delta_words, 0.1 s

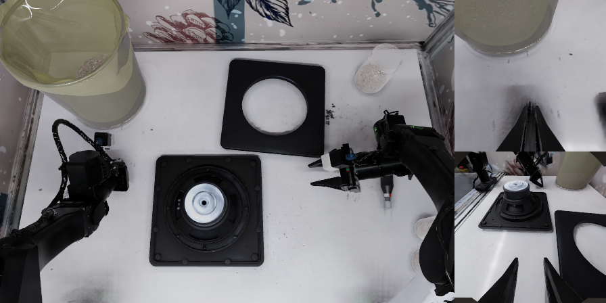R 196 751 187, -88 48 -5, -6 0 100, 41. L -300 835 240, 2 75 66, 100 1 -4, 13. Camera 848, -1 95 31, 100 1 0

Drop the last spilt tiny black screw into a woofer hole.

R right 0 tipaway 0 close 1 L left 1 down 4 near 1 tipnear 1 close 1
